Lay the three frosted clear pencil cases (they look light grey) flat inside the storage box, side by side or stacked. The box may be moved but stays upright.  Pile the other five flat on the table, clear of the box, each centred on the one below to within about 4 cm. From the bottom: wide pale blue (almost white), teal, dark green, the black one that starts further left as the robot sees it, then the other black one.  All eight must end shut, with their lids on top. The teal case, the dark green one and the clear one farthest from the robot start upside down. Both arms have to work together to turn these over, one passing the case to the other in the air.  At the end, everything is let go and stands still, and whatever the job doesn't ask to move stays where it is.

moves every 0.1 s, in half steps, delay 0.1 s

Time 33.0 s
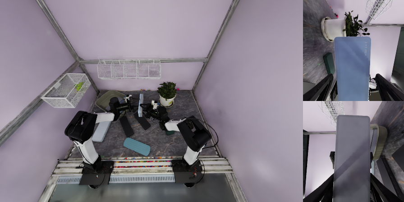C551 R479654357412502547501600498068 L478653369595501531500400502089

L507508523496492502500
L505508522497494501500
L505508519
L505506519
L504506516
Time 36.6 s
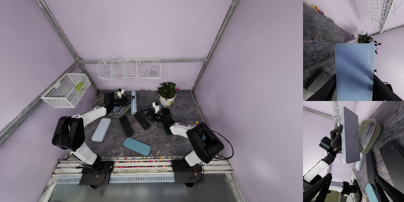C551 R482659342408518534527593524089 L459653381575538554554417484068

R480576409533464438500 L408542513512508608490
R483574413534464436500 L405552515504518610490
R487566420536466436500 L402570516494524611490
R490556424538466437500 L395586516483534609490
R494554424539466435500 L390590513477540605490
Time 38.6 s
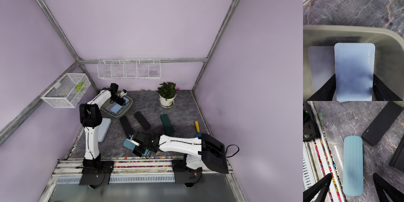C551 R476683295450585517534501594089 L425689396516595528586501448068

R510526499499502490500 L497518486492498498490
R510522499499502490500 L497516486494498499490
R508512498499502495500 L497512489494498499490
R508508498 L496510491
R505504499 L498504496
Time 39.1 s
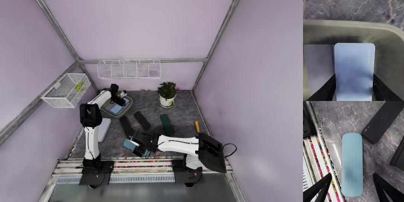C551 R477685295454587517535500594089 L425691395515595526586500449068

R504504498 L500502496
R504504498 L502502497
L502502497
L504502498
hold
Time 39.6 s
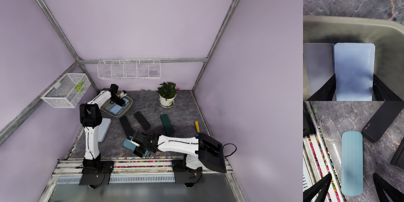C551 R478686295455587517535500594089 L424691395515595525586500449068

hold
hold
R502514497498500496500
R506530494498498492500
R509554493496498484500
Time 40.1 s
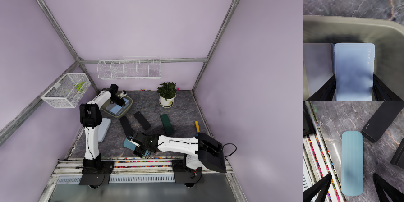C551 R478687295456588517535500594089 L425691395516595525586499449068

R509570493494498480500
R502566497494498480500
R498556499496498484500
R490530501498498492500 L500498500500500500514
R484510504 L500500500500500500513
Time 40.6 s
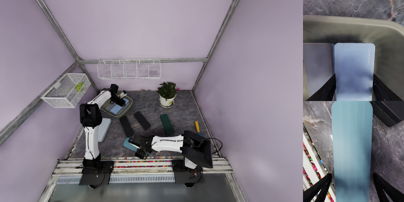C551 R482702293471595512535499594089 L425691395516595525586499449068

R480494506 L500500500500500500512
R480492506
R480492506
R482492506
R482492506
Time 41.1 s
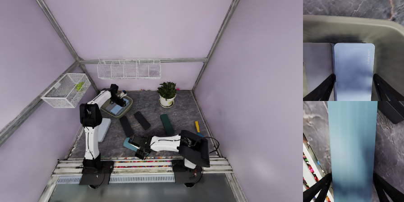C551 R481702293471595512534499594089 L425691395516595525586499449080

R482490506
R485490505
R488492504
R495496501
hold
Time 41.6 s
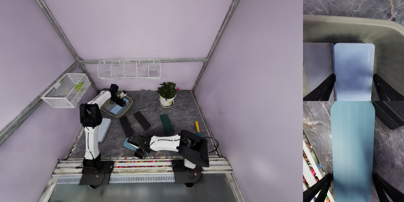C551 R479701294469594512534499594089 L425691395516595525586499449080

hold
hold
R500500500498500499460
R500500500498500499460
R502502501498500499460
R504502498498500499460
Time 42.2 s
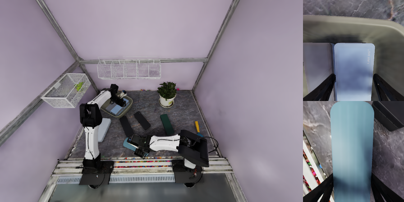C551 R479701294469594513535499594074 L425691395516595525586499449080

R504500498498500499460
R504490498501500503490 L500488500503500499500
R503480499501500505490 L500478500504500500500
R504454500503500514490 L499448502510500499500
R503426502504502524490 L499420502514500499500
R506404520494518541490 L521392492520488482500
R510402538481532554490 L541366483523476465500
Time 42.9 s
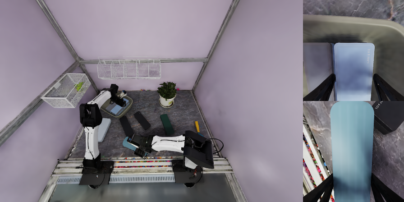C551 R478693294460591514535501594074 L425689394517595526587498450080

R513416559466546561490 L566362472524464440509
R507426565457548568490 L578372475523456423509
R498428566453546574490 L586394473519458411506
R490424567451544578490 L591408477516462404500
R484418572451542582490 L591410480513468401500
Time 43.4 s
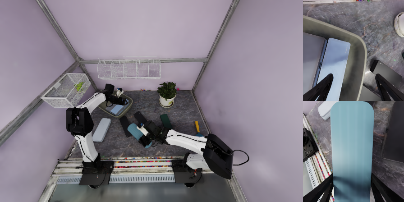C551 R485682310436575514559537572074 L436675384544582538589464474088

R480412579454540584490 L589402484514474396500
R481410586456536585490 L584394485511482397500
R480414591456534585490 L579388485511490397500
R481420594455530583490 L573388483508498402500
R484420596456528581490 L568392480505502407500
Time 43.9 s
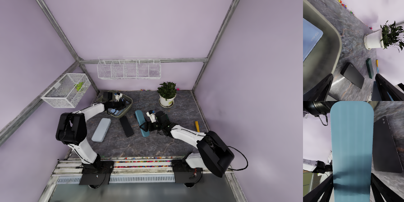C551 R484673330413546520550579535074 L450671377576549544557418493089

R482412599460524581490 L562392479500508414500
R484404605462524582490 L559394475500510418500
R477396600468520576490 L556402477498514429500
R473382598474518571490 L551420477493514438500
R474386566489510554490 L545438483496512456500
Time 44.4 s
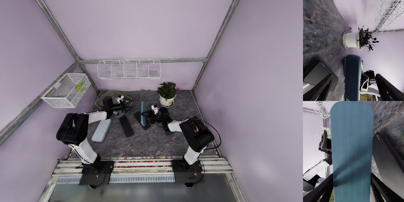C551 R482667351406518530518598499074 L460662373591514540514401503089

R477402538495504539490 L539448486501508468500
R487432513502502524490 L525454489507504481500
R494456506502502515490 L511464493512502488500
R499470502505502510490 L503474495510500495500
R499474502507500509490 L500482496509500496500
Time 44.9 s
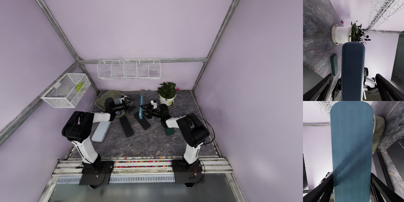C551 R479658356405506531505600494074 L465657371593503536501400506089

R499476502508500507490 L500486496508500498500
R499476502508500507490 L500486496510500499500
R499478502508500507490 L500488496510500499500
R500482500506500506490 L499490497507500500500
R500488500 L501492498
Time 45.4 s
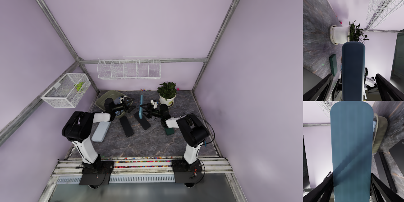C551 R479656356405503531502600497074 L465656371593501537500400504089

R500494500 L500494500
R500500500 L500496500
hold
hold
hold
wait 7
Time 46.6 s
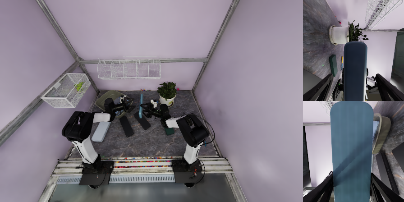C551 R479655356405502531501600498074 L465656371593501537500400502089

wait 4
L514496499502500501500
L528494500504500500500
L547494503
L556492508506496501500
L552494518504494500500
L545498522504492500500
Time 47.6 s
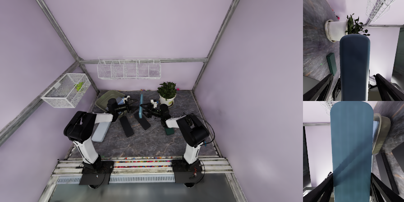C551 R479655356405502531501600497074 L475654368595500532501400499089

L525506524500490500500
L514514523497490501500
L509514520497492501500
L504514521497494501500
L501514522497494501500
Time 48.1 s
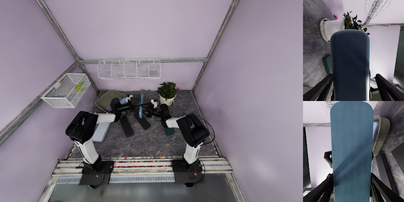C551 R479655357405502532501600497074 L479653369594500533501400498089

L499514521497494501500
L500514519497494501500
L500514519497494501500
L500514516
L499512509
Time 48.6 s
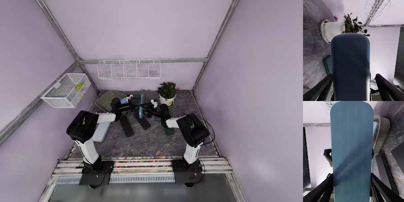C551 R479655357405502532501600497074 L479654371594500535501400499089

L500506504
hold
hold
hold
hold
L501500498500500500460
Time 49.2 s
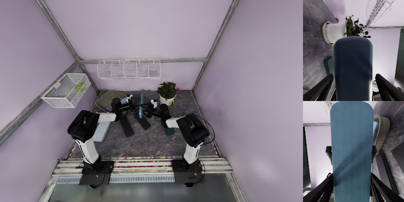C551 R479655356405502532501600497074 L479655371593501536501400499089

L501500498500500500460
L501500498500500500460
L501500498501502498460
L501500498500502500460
R500500500500500500517
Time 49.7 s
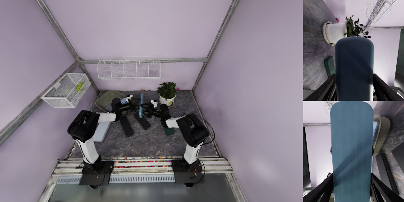C551 R479655356405502532501600497074 L479655371593501536501400500074

R500500500500500500517
R500500500500500500516
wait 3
R506500501 L488496500
R511500502 L478496498
R527500502 L451502489502496504490
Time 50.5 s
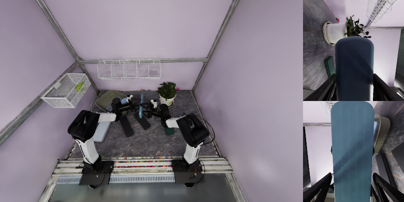C551 R479655356405502531501600497089 L479655371593501536501400500074

R541500501 L427506475504494509490
R562514498504508489500 L404516447505488526490
R576524490510512480500 L398512422510484538490
R573530479518516466500 L402514403513484552490
R571536475524518456500 L402530399512482561490
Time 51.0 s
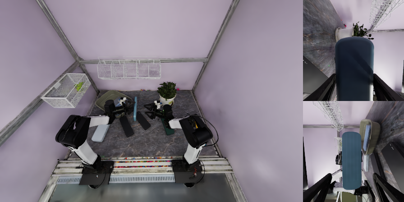C551 R489659355407508535509600499089 L463657363589513545516401498074

R567546475524520444500 L396556402504480568490
R568558480524522437500 L389578401495478574490
R573566483521522431500 L384586398489480580490
R576572483518520427500 L382590394486482585490
R581576478515518425500 L375590394483486590490
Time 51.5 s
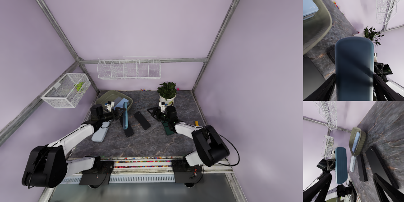C551 R498664351417530547540591513089 L442660348569543559556417495074

R584574476512516421500 L368592393479490593490
R588572471511512420500 L363590401476496595490
R589568469509508419500 L361578409475504599490
R591562469506504417500 L361562433480514600490
R592554467503502418500 L358544452483522602490
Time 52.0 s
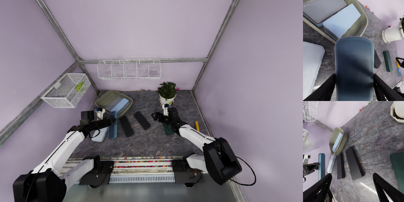C551 R512673347439557555575564517089 L418673334531577556592460504074

R594544468503498418500 L362540489485528591490
R596534469502494419500 L366546517481532582490
R600530469499490420500 L398564530475526553490
R600530469495490422500 L428572531475520529490
R590530470493490435500 L460564520479512511490
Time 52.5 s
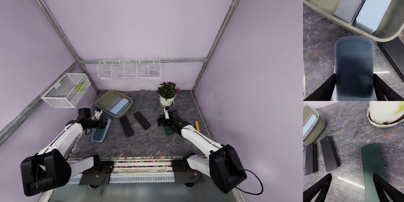C551 R526680342467578554594524523089 L397685337504591541600499491074

R579532473493492446500 L478556510482506503490
R560526482495496462500 L487534502488502500490
R542520488498498476500 L491520499493500500490
R530516490498500485500 L492506498
R525514489496502491500 L493502496
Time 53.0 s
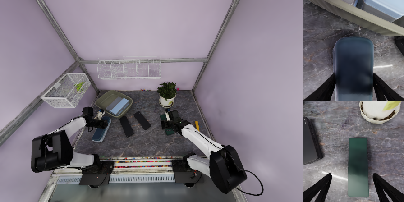C551 R533684340481584551596505528089 L394693339505594533599499488074

R522514490495504492500 L493500491
R521514489495504492500 L493500491
R519512488495504492500 L493500491
R519514488495504492500 L493500491
R518512490496504495500 L496500491
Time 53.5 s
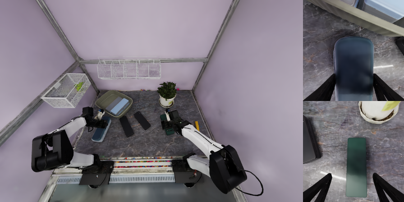C551 R534684340483584551596503528089 L394693339505594533599499488074

R512508491498504496500 L498500492
R508502495 L500502493
L500500493
R498496499 L501502494
R497494501 L501500494
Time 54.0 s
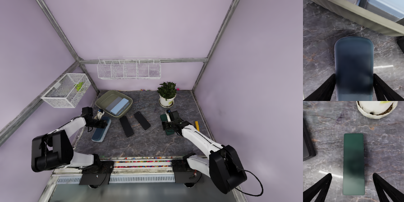C551 R536686338486585550597501526089 L393693339504594533599499488074

R497496501 L501502494
L503502495
L503502495
L503502495
L503502495
L503502495
L503502495
L502502497
hold
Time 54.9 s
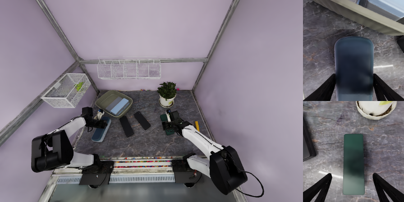C551 R536686339486585550597501526089 L393693338504594533599499489074

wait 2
R503516499494500499500
R505532496489498496500
R504556493479496492500
R504574493471496490500
R503572495473496491500
R499558502476496493500
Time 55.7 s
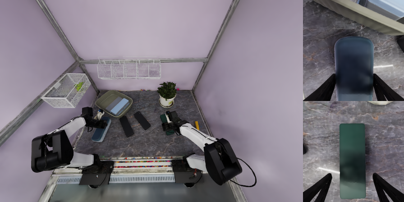C551 R538696336491592538597499525089 L393693338504594532599499489074

R494532510488496497500 L501502498500500500517
R491516515494496499500 L501502498500500500517
R492504514 L501502498500500500515
R493500512 L497496505
R491500511 L497494510
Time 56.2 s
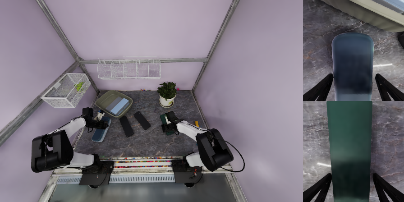C551 R538701336493594532597498525089 L394694337505595531599499489089

R491500511 L497494510
R492500509 L497494510
R492500509 L497494510
R493500508 L497494510
R495500504 L498494508
L498494508
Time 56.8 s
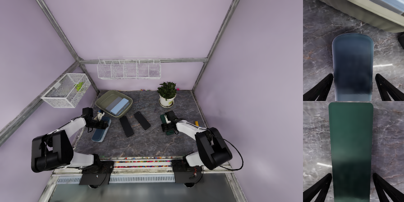C551 R538701337493594532596499526089 L394694337505595531599499489089

L499494506
L500496504
L500496504
L500496504
L498496503
L499496502
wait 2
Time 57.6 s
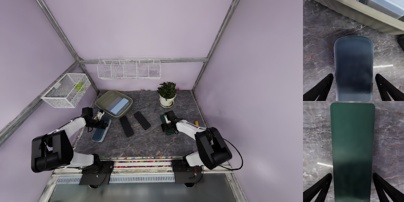C551 R537701337492594532596499527089 L394693338504594532599500489089

hold
hold
R502500501500500500460
R502500501500500500460
R500500500500500500460
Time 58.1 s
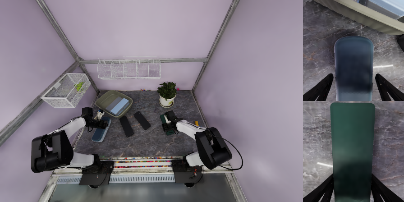C551 R537701337492594532596499527068 L394693338504594533599500489089

R500500500500500500460
R500500500500500500460
R500500500500500500460
R500490500503500502490 L500490500502500501500
R500482500506500501490 L500478500508500502500
R499458502515500507490 L500448500517500506500
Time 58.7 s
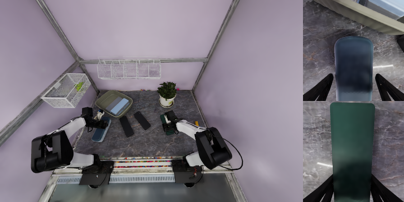C551 R537701337492594532596499527068 L393692338504594534599500489089

R499434502524500510490 L500426500525500508500
R475418506525506529490 L529416506535494496500
R453422504519510546490 L559420510540488480500
R425440508506512564490 L598436519542486453500
R406446516499514579490 L623448532543486432500
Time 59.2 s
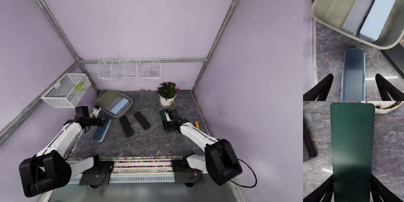C551 R532687340477586545596512525068 L399673341503582558600501493089

R392442524496512588490 L631456546535488414500
R385436531494510595490 L633456554532490405500
R382436537489506596490 L632454561522496397500
R382432537487504595490 L631452562516502393500
R383426535487500595490 L627454565505512391500
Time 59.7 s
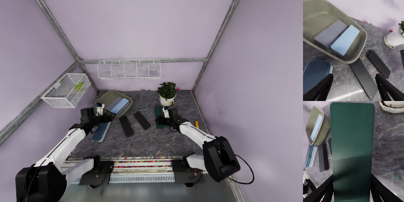C551 R514681344441569542579560514068 L423665349537559572588452494089

R385414536489498596490 L626458562499518392500
R388408535488496593490 L625458559491526394500
R389408529488492591490 L626454555489534398500
R394402525488490586490 L621452554483540404500
R398390525491490585490 L619440558483544408500
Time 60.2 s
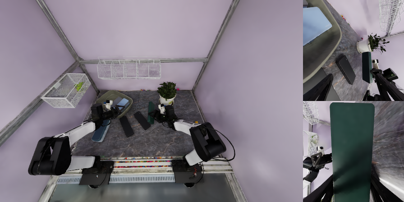C551 R495674352415537537540592501068 L445664361573532560542409497089

R406380525494490576490 L614434555486546419500
R412372522498490569490 L609438544486548431500
R436386510502492550490 L584450523492538451500
R455408501504494535490 L561462507498526468500
R477438496505498522490 L533474492501516482500
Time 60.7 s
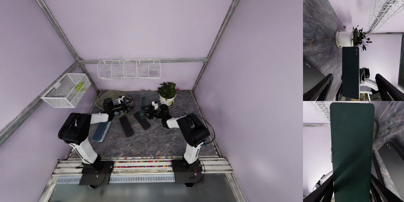C551 R480660357406509532508600495068 L464657372592505540504400504089

R489460496505498515490 L516486493503510490500
R493472496505500510490 L507500497501506494500
R493478496508500507490 L504508498
R493480496506500506490 L504510498
R493482496506498506490 L504512498
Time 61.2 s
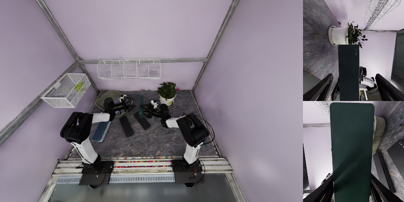C551 R479657356405505532504600495068 L465654371593501538500400503089

R495484497507500504490 L504512498
R498488499505500503490 L504508498
R498492499
R499496502
hold
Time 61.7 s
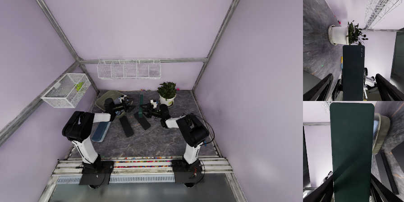C551 R479655356405502531501600497068 L466655371593500536499400502089

hold
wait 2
L513504501501500503500
L527504502
L547504503
L558504509502498504500
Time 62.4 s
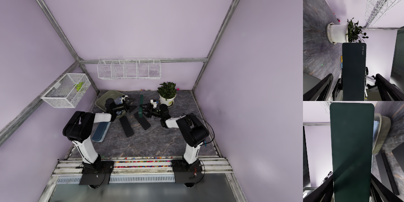C551 R479655356405502531501600498068 L470655369594500533500400502089

L553502516502496504500
L544502520501492503500
L525502520501490503500
L515504518501490503500
L503502518501492503500
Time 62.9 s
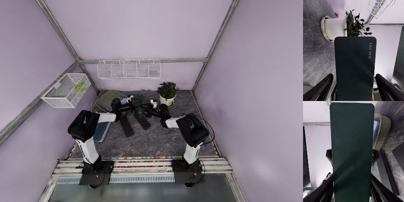C551 R479655356405502531501600498068 L480656369595501531500400501089

L499502518501492503500
L497500517501492503500
L496502514501494503500
L497500512501494503500
L497500512501494503500
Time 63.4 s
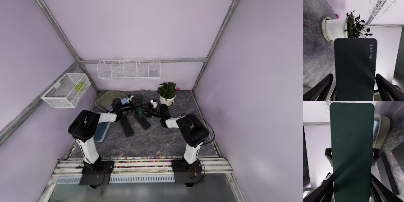C551 R479655356405502531502600497068 L480656370595501533501400501089

L496500511
L498500508
L498500503
hold
hold
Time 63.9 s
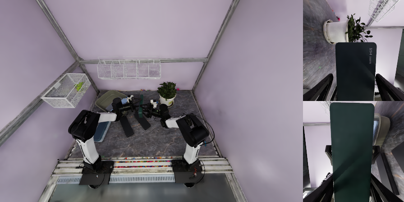C551 R479655356405502531502600497068 L480656371594502535502400501089

hold
L500498500501500498460
L500498500501500498460
L500498500501500498460
L499498497500500500460
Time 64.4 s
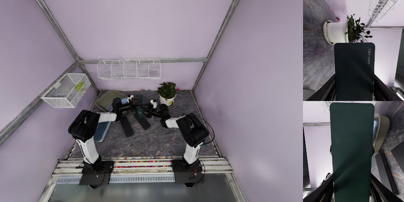C551 R479656356405503531502600497068 L480656371594502535502400501068

L501500498500502500460
L499500497500502500460
R501498498502500501523 L500498500
R501498498502500501523 L500498500
R501498498502500501521
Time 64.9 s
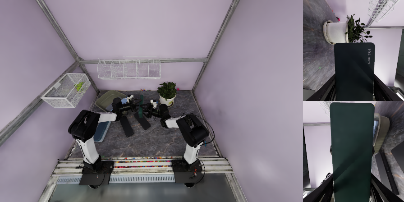C551 R479655356405502531501600497089 L480656371594502535502400501068

hold
hold
R501504498
R504504500 L489498498
R507504500 L478498498
R519504500 L452502487500496507490
